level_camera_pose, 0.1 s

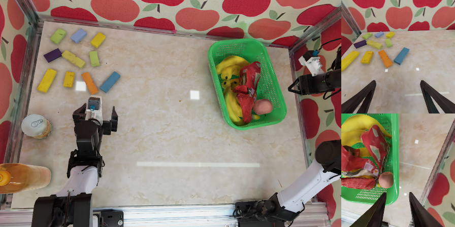R 602 682 313, -15 97 17, 97 12 20, 44. L -104 781 225, 4 46 89, 100 1 -5, 89. Camera 849, 18 95 27, 98 -19 0
R651670328485597517597512520044 L474695306504546589600501495089

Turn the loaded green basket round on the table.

R650671326484598512597513522044
